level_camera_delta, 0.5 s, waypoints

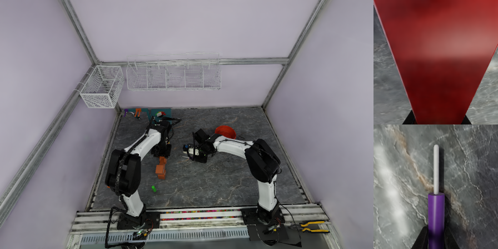R 62 857 420, -32 94 6, 21 1 98, 15. L -135 795 400, 0 100 -2, 100 0 -8, 36. Camera 873, 0 78 63, 100 0 0

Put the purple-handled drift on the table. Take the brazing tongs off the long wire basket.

R500499501500500499581 L496501490495499502516
